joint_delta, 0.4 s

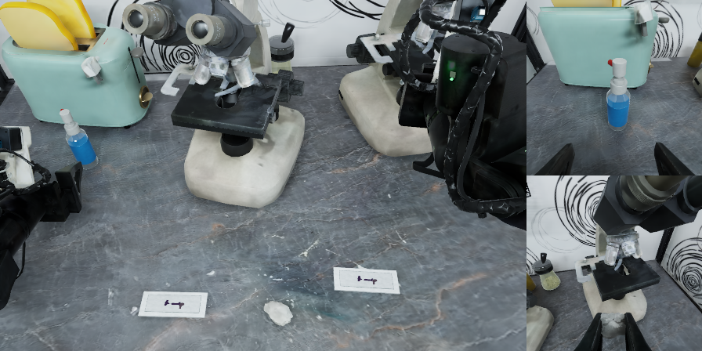R joints 25 71 39 17 38 8, 381 -235 241, 96 -23 -19, -23 -97 3, 23. L joints 8 105 18 74 12 3, 393 327 76, 97 -7 -23, -7 -100 1, 72. Camera -59 3 553, 66 -1 -75, -4 -100 -2

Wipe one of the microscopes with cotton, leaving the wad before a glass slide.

R330436379626311576493 L500500500500500500499
